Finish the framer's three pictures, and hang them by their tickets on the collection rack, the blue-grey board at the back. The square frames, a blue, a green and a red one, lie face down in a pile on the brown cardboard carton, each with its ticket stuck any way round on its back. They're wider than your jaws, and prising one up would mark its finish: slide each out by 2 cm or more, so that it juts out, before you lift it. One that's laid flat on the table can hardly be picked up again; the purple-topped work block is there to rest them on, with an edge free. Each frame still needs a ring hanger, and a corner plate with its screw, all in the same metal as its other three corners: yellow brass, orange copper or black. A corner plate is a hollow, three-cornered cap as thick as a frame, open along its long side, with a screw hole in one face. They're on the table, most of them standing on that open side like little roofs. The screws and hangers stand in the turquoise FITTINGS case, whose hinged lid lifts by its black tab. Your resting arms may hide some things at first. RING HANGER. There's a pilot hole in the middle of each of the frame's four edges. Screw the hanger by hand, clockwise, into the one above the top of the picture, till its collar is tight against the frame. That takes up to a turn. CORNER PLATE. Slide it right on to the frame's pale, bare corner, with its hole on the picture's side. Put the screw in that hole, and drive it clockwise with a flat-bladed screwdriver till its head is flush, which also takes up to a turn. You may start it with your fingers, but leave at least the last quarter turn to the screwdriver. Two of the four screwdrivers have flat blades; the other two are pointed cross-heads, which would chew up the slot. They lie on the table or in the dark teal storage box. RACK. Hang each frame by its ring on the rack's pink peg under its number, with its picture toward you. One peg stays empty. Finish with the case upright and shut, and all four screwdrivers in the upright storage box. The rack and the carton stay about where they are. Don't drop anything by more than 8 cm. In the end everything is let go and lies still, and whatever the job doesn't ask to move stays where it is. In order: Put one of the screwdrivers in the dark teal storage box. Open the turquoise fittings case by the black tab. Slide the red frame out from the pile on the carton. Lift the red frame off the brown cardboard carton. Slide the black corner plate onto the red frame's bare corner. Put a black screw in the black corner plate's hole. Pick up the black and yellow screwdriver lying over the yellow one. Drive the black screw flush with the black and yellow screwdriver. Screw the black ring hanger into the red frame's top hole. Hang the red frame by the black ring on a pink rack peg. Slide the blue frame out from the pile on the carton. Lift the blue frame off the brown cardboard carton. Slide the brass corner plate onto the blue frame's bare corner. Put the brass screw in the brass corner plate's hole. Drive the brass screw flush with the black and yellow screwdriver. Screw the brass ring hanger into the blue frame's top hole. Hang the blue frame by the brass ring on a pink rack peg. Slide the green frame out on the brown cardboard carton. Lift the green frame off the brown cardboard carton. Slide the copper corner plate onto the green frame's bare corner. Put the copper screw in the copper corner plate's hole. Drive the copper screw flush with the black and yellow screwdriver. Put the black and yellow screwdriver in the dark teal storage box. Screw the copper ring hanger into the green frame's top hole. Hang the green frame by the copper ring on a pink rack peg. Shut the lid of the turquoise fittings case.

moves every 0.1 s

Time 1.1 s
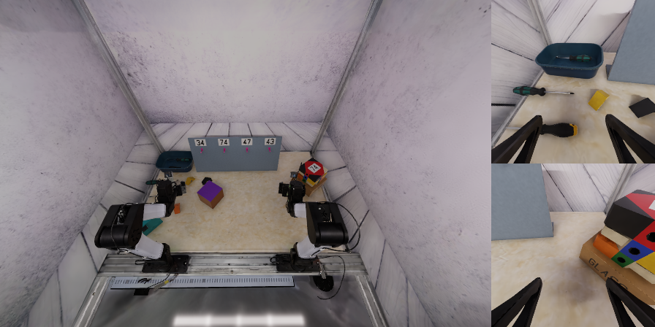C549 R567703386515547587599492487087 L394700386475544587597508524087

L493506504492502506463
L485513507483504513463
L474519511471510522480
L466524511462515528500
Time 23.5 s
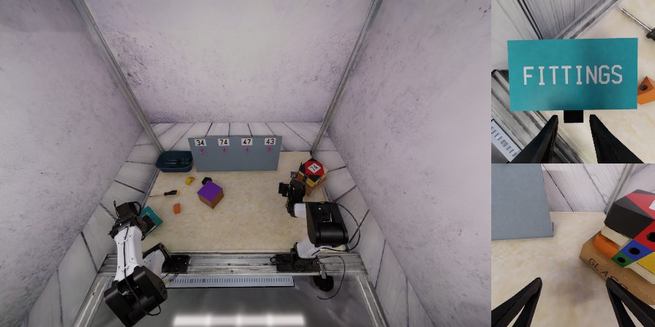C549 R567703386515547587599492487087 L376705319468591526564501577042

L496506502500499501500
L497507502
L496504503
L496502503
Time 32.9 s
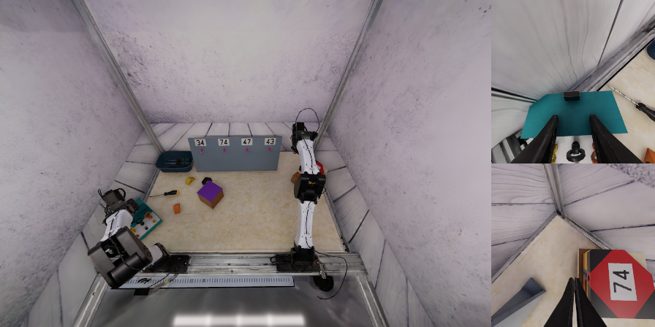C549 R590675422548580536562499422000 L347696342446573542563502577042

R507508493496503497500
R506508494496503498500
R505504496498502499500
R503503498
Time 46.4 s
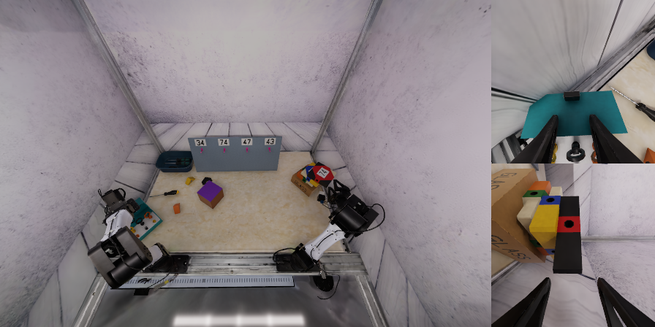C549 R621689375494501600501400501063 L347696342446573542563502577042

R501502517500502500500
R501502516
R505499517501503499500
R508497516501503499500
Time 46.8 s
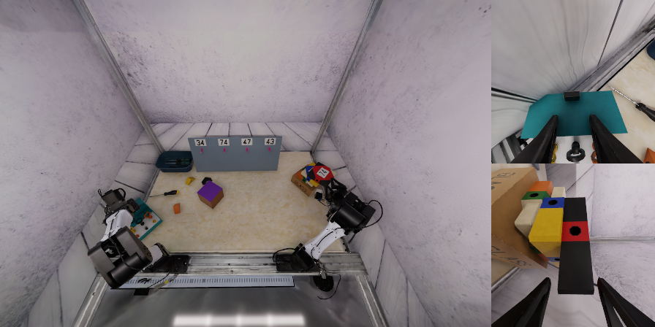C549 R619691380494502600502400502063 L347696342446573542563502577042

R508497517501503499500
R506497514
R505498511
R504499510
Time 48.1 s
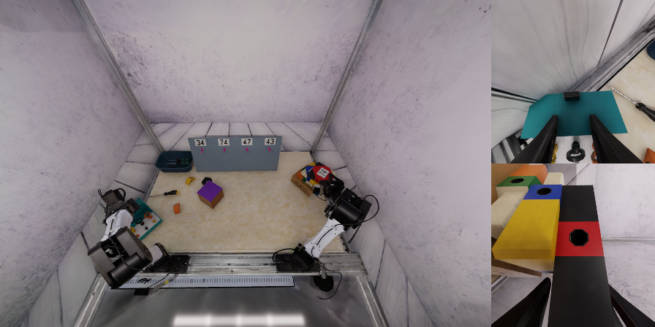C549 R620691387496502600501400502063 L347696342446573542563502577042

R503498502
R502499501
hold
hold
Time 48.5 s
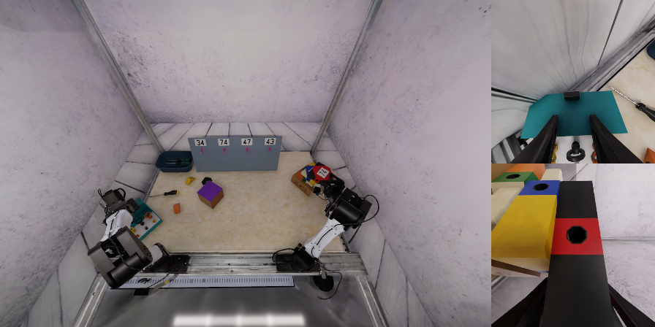C549 R620691388496502600501400502063 L347696342446573542563502577042

hold
R501500500501499500460
R500500500501499500460
R500499500501499499460
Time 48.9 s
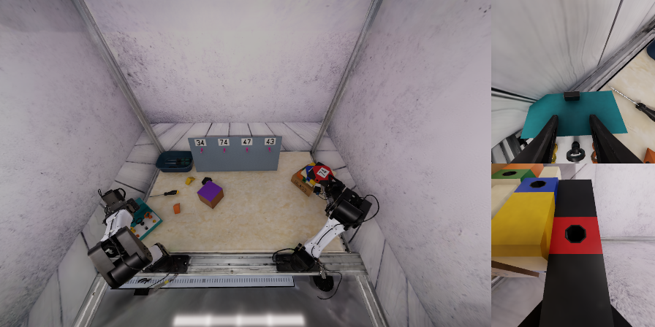C549 R620690388496501600501400501030 L347696342446573542563502577042

R499501499500500500471
R499500499500500500471
R499501499500500500471
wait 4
L506495495499499499500
L512489489
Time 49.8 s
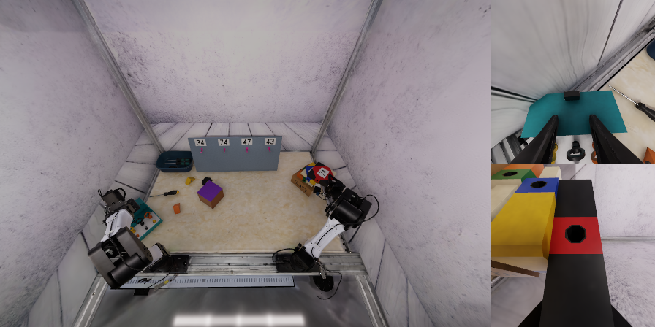C549 R620690388496501600501400501030 L348695342446573542563502577042

L517483489497503500508
L519480492495507501508
L520488501489516503505
L521498507483524504500
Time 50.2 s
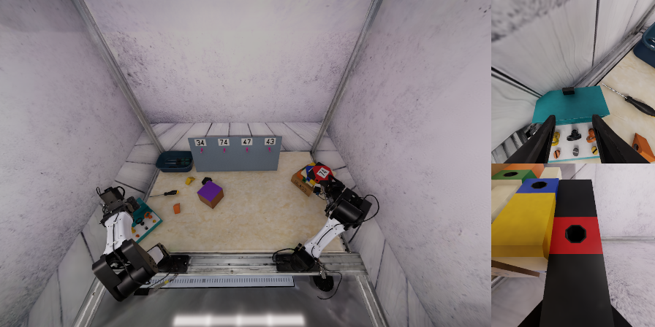C549 R620690388496501600501400501030 L352688342447572546569505572050

L526504516477533507500
L530506522475540509500
L534507526474545511500
L536509526474547511500
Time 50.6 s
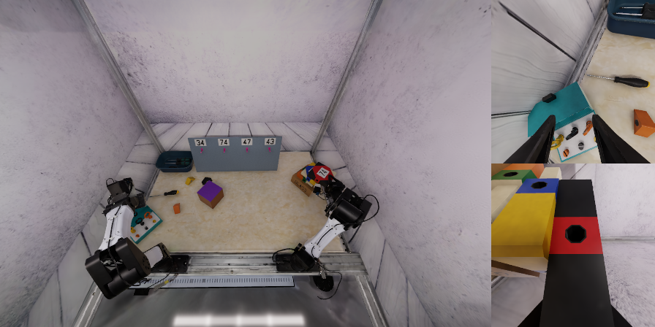C549 R620690388497501600501400501030 L361687350458576549589525538050

L538510526475549512500
L539512525476550512500
L542514524478551511500
L544515523479551511500
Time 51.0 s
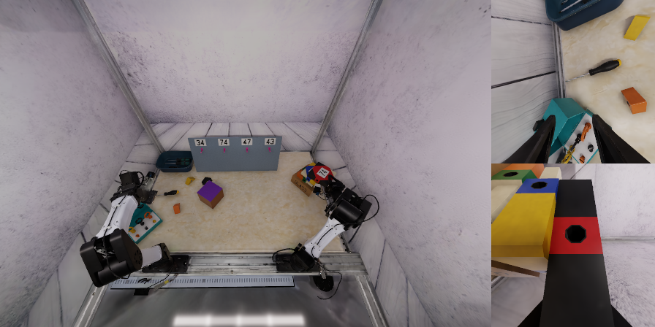C549 R620690388497501600501400501030 L373688361473582550591539486050

L546516523481552510500
L548516522482553510500
L550517521484553509500
L553517519486554508500
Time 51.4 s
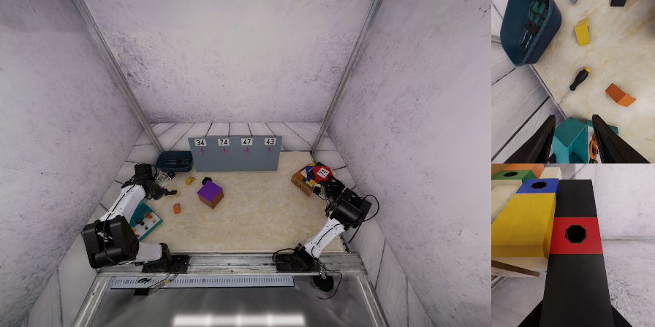C549 R620690388497501600501400501030 L387691370489587547566542438050

L555518517487555507500
L556518516488555507500
L557518514490555506500
L558518512491554506500
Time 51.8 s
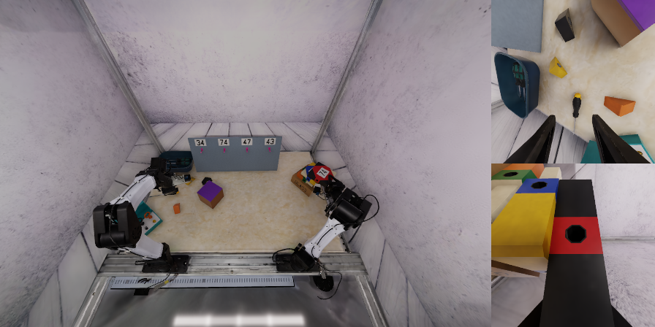C549 R620690388497501600501400501030 L404695379505591541521540411050

L554518508492548505500
L549517505493543504500
L538515500493533503500
L529514498494524502500
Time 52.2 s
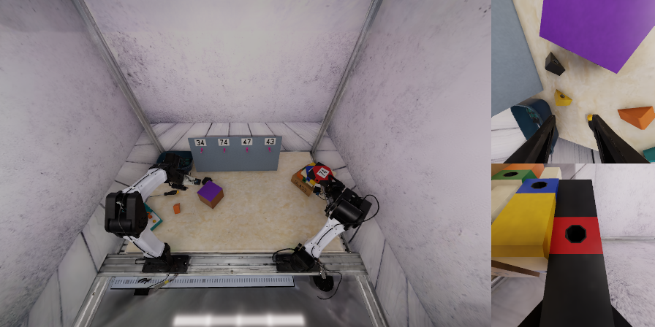C549 R620690388497501600501400501030 L419697384515592535482538409050

L517512494494515500500
L510511492494509499500
L505510490493505499500
L504510491493503499500
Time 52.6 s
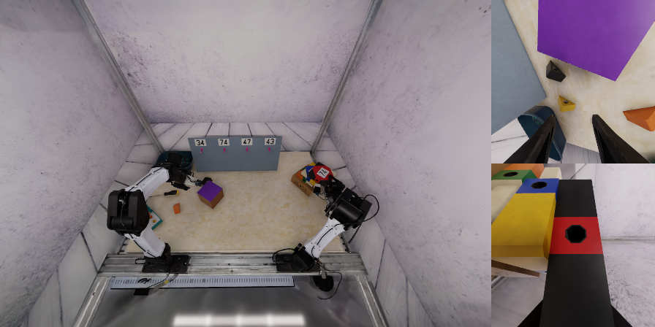C549 R620690388497501600501400501030 L421697384517592534474538411050

L504510491493502499500
L504509492494502499500
L503506493496501499500
L502502496
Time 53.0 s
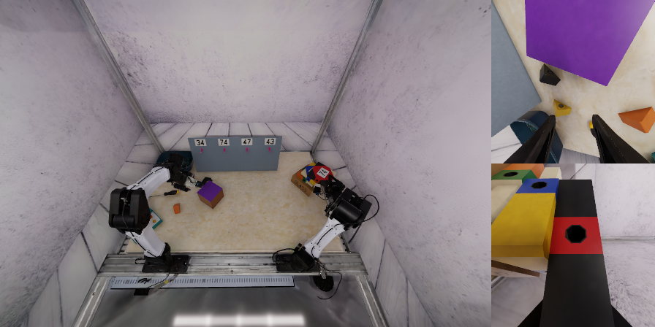C549 R620690388497501600501400501030 L422700383518594529473533410050

L502500499
hold
hold
hold
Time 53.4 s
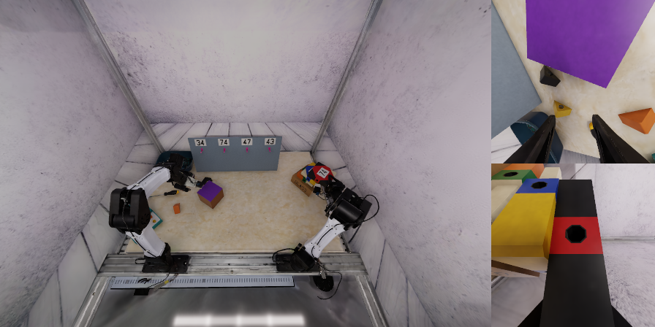C549 R620690388497501600501400501030 L422700382519594529472533410050

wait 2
L503502508499492494500
L507505516496483488500
L513510527492471479500
L517513536489462473500
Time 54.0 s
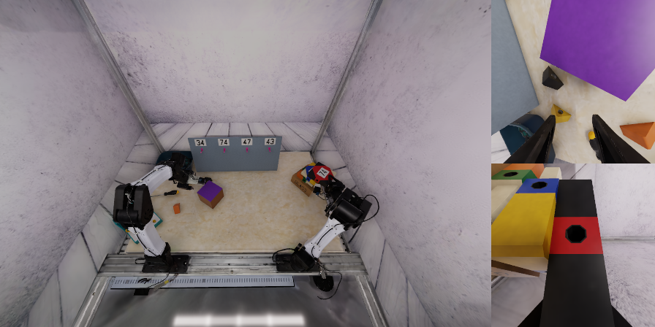C549 R620690388497501600501400501030 L425702387525593526489530405050

L519514539486457469500
L517514541485455468500
L513513536485460472500
L510512532486466475500
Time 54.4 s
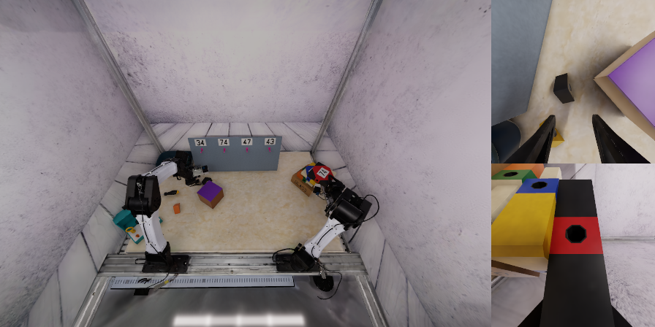C549 R620690388497501600501400501030 L430709398539589525532512406050

L506510525490475482500
L503508519493482487500
L500504512496489492500
L499500509499493495500
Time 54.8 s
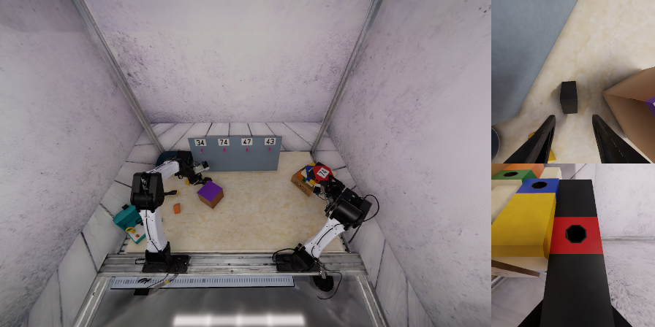C549 R620690388497501600501400501030 L432712402545586524548500412050

L498498507500495497500
L497499506501496498500
L497499506501497498500
L497499505
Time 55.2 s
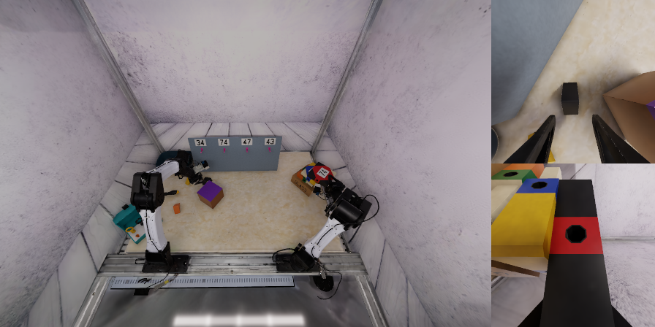C549 R620690388497501600501400501030 L432712403546585525550499413050

L497499504
L498500503
hold
hold
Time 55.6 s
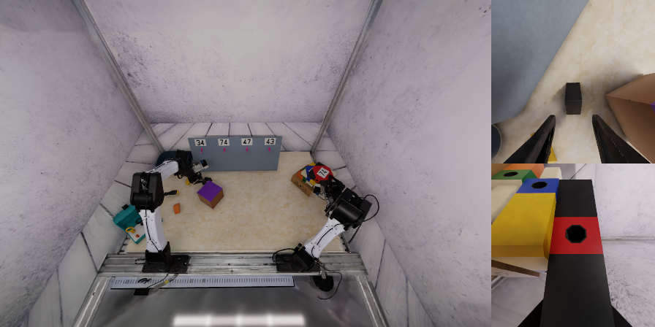C549 R620690388497501600501400501030 L431712404546585526551499414050

hold
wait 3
L503509503500500502500
L507518506500499503500
L510523509501499503500
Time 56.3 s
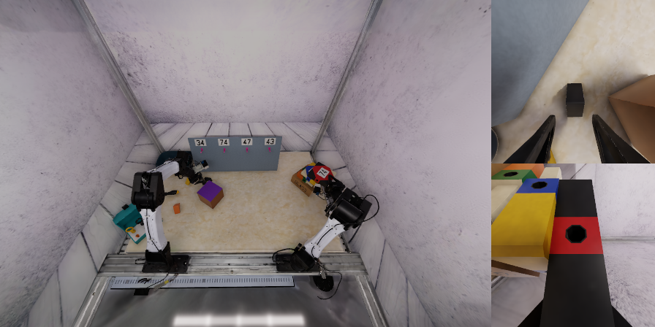C549 R620690388497501600501400501030 L432715405546585526552499415050

L511524510501499503500
L511522507
L510520505500499502500
L505513503
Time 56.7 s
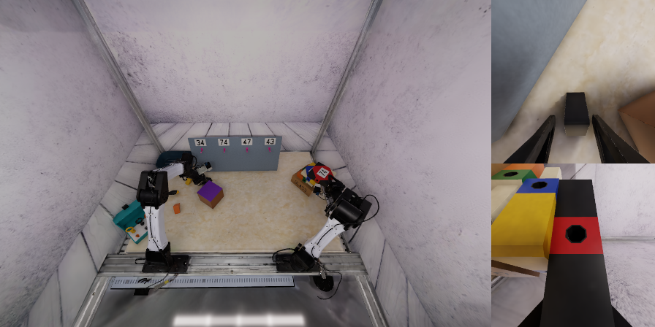C549 R620690388497501600501400501030 L435721407546585527552499415050

L502509501
L500505500
L500503500
L500503499500500503500
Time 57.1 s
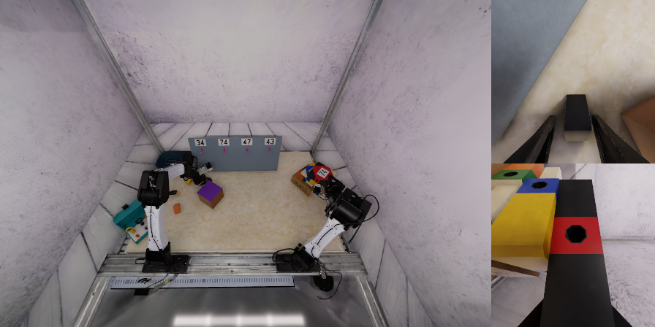C549 R620690388497501600501400501030 L435722407546585527553499415050

L500503499500500503500
L500503498
L500502498
L500502498
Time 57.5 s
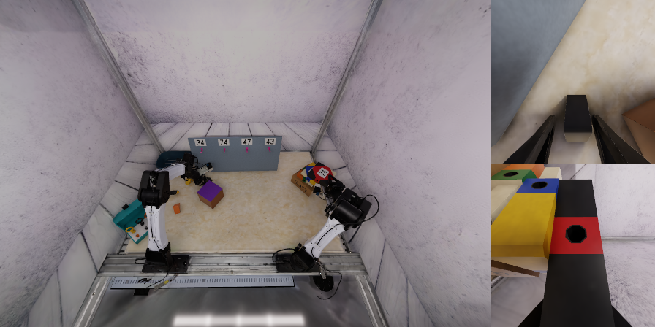C549 R620690388497501600501400501030 L435722407544586527552500415050

L500502498
L500501498
L500501498
L500501498
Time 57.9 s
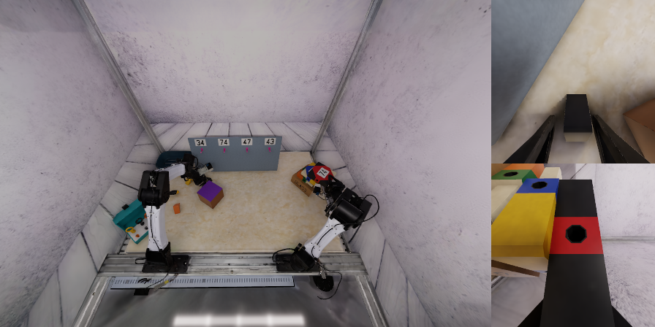C549 R620690388497501600501400501030 L435723407543586527553500415050

hold
hold
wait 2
L501499500500500500494
L501499500500500500494
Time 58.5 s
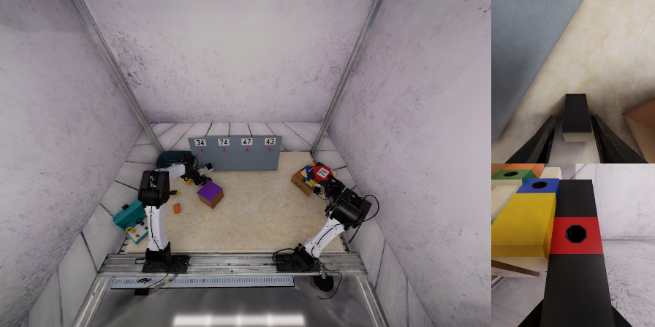C549 R620690388497501600501400501030 L435723407543586527553500415046

L500499500500500500488
L500499500500500500488
L500499500500500500488
L500499500500500500488
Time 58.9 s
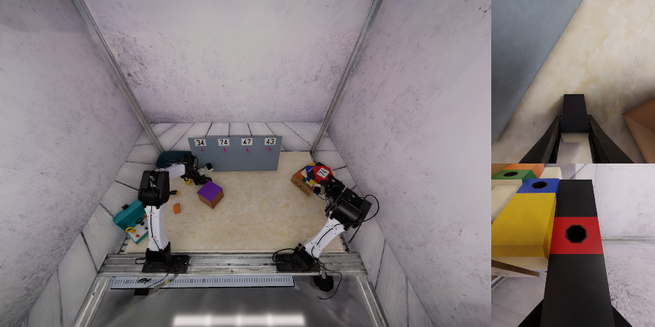C549 R620690388497501600501400501030 L435723407543586527552500415031

L500499500500500500488
L500499500500500500488
L500499500500500500494
L500499500500500500494
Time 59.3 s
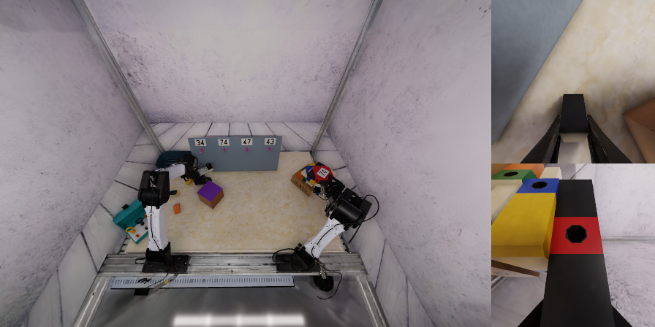C549 R620690388497501600501400501030 L435723407543586527552500415030

L500499500500500500494
L500499500500500500504
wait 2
R500486500499500501490
R500474500
R500462500
R501453500502500498490
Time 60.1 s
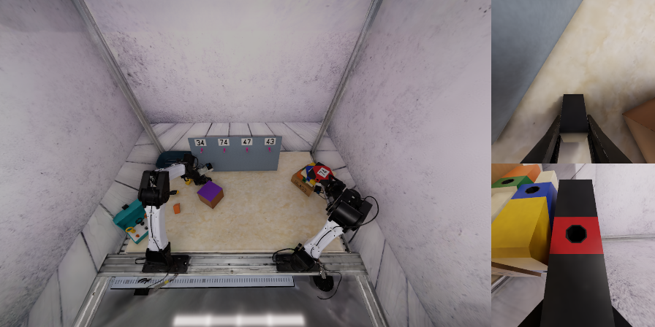C549 R620689387496506600507400506030 L435723407543586527552500415030

R501455501504500495490
R503459502507500493490
R503463503508500492490
R504463504509500491490
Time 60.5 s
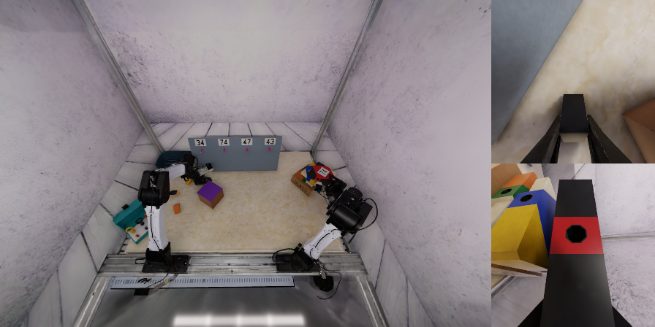C549 R619688387496509599510401510030 L435723407543586527552500415030

R504461504509500490490
R504460504510500489490
R503462503509500490490
R502471502508500492490
